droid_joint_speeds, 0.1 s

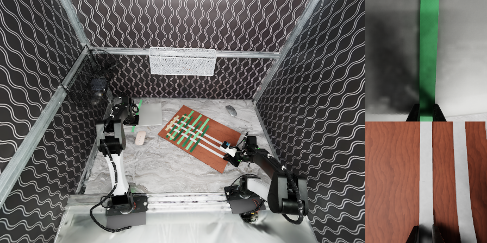R joints -12 61 20 -32 -30 -57, 196 -260 26, 36 44 -82, 77 -64 -1, 14. L joints 0 128 99 -43 2 8, 498 304 28, 29 -2 -96, -13 -99 -2, 14. Camera -142 83 885, 59 -11 -80, -12 -99 4

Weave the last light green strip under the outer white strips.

[0.00, 0.00, 0.00, 0.00, 0.00, 0.00, 0.90, -0.02, -0.67, -0.78, 0.70, 0.08, -0.04, 0.92]
